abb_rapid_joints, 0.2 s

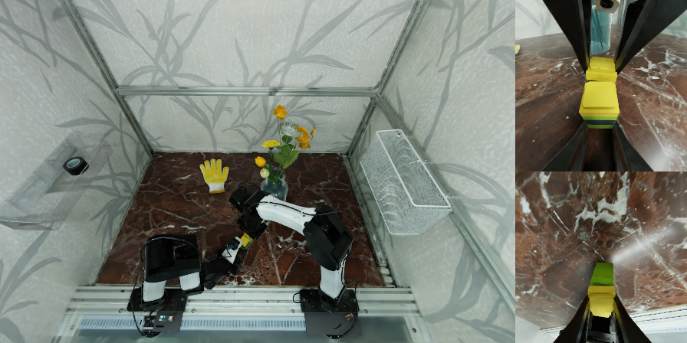R joints 49 107 78 -55 -5 86, 226 -17 72, 1 14 -99, -60 -79 -12, 31. L joints -71 114 13 74 -34 -15, 183 19 12, 73 -54 -41, -60 -80 -1, 31. Camera -120 -52 886, 64 0 -77, 1 -100 0
T_ROB_R: MoveAbsJ [48.9,107.1,78.4,-54.5,-4.6,86.4], vmax, fine, tool0;
T_ROB_R: g_MoveTo 30.5;
T_ROB_L: MoveAbsJ [-71.4,113.9,13.1,74.0,-33.8,-15.0], vmax, fine, tool0;
T_ROB_L: g_MoveTo 31.0;

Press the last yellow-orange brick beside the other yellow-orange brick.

T_ROB_R: MoveAbsJ [48.9,106.9,77.0,-53.3,-5.1,86.9], vmax, fine, tool0;
T_ROB_R: g_MoveTo 18.3;
T_ROB_L: MoveAbsJ [-71.2,113.3,13.2,72.3,-32.9,-15.0], vmax, fine, tool0;
T_ROB_L: g_MoveTo 18.8;
